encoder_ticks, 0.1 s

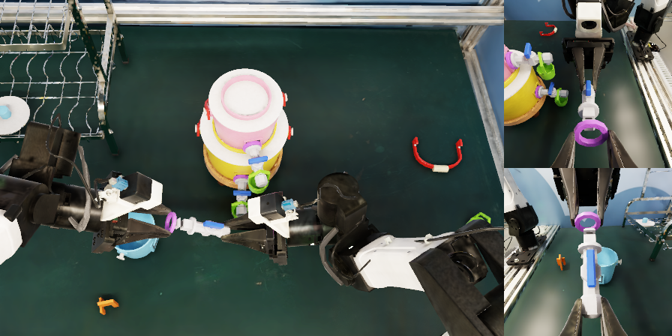R joints 31 99 28 56 -59 -13, 232 -3 134, 0 99 -14, 100 0 -1, 18. L joints -14 78 53 -42 59 63, 232 98 189, -1 -87 -49, -100 1 1, 31. Camera -4 4 866, 43 -6 -90, -3 -100 5
2399,3174,2361,2682,1377,1902,18,1885,2935,2653,1568,2714,2767,31

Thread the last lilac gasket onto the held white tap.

2399,3174,2361,2681,1377,1902,5,1883,2941,2665,1554,2704,2767,18
